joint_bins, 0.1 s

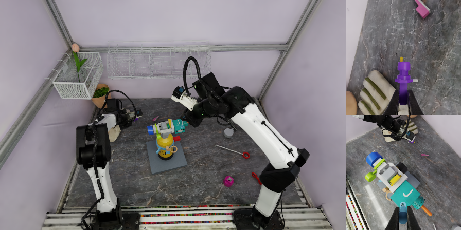R joints 42 105 128 -73 -10 -13, 315 14 345, 34 54 -77, 84 -54 -1, 13. L joints 5 120 83 -17 16 75, 521 307 66, 57 -23 -79, -81 -33 -49, 11. Camera -110 67 878, 63 -2 -77, -2 -100 0

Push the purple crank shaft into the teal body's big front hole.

128 128 128 128 128 128 27 120 109 121 117 106 96 0
